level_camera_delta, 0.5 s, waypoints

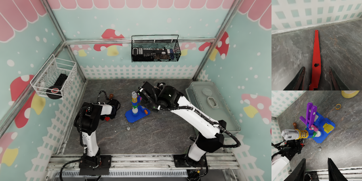R 64 573 365, -18 85 50, 86 38 -33, 41. L -319 853 455, -83 49 28, 31 -3 95, 44. Camera 883, 0 78 63, 100 0 0

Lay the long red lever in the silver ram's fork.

R500500500500500500499 L486512508499501499499
